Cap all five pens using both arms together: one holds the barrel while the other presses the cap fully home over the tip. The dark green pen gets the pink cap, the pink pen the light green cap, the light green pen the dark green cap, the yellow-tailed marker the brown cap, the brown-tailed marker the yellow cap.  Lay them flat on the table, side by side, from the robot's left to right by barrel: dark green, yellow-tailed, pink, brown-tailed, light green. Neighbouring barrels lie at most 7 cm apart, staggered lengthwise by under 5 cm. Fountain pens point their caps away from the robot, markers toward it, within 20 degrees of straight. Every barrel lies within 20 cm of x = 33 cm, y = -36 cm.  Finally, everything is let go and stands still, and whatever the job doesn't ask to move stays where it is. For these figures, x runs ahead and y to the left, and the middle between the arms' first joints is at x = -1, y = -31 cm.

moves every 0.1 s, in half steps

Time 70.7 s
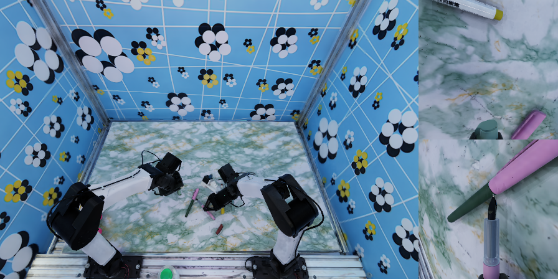C552 R497721326429567479553571546010 L469715350523594526587468538017

R458430520474530533490 L572482539505452473490
R461434532491516527490 L551480520506472484490
R474444526500510519490 L528482518506482491490
R481452522504504514490 L512482523507488496490
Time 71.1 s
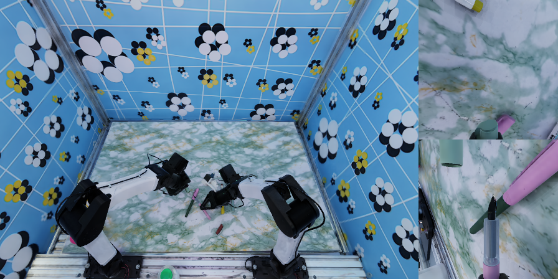C552 R493718327422559480551579533010 L476714352527592528578462549017

R486458519507502512490 L507484522508492497490
R487460517507502512490 L507484522509494499490
R487460517509502511490 L507486519507496500490
R489462516508500509490 L506488517507496500490
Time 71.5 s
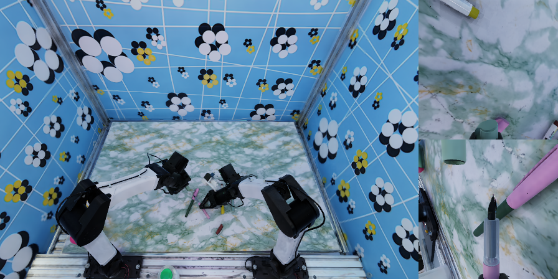C552 R492717328421558480550580532010 L476713354527591531577461551017

R491466515510500508490 L505492511
R493472511509500506490
R499486503
hold
